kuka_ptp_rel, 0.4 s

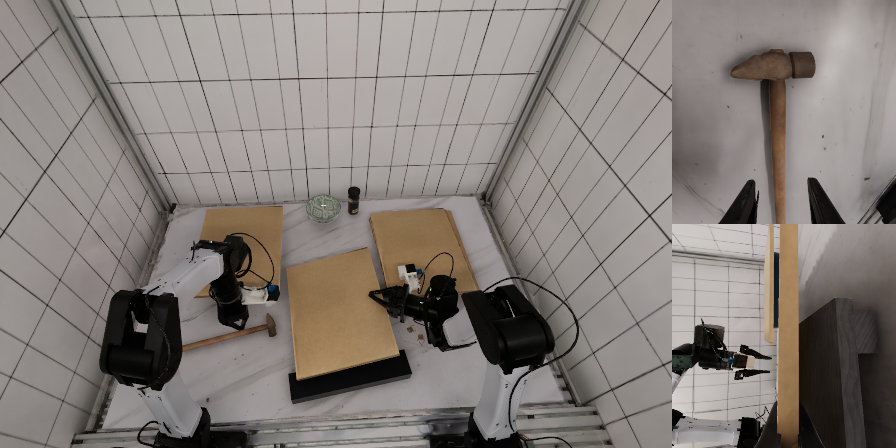R joints 12 112 31 63 -55 71, 343 -91 90, 36 91 -18, 1 -20 -98, 10. L joints -8 102 71 -67 3 65, 275 257 76, -14 -4 -99, -94 -29 15, 35. Camera -113 1 919, 65 1 -76, 2 -100 0

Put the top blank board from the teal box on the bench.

R: PTP_REL {A1 -0.05, A2 0.09, A3 -0.01, A4 0.31, A5 -0.06, A6 0.05}
R: GRIP(22.9)
L: GRIP(34.1)
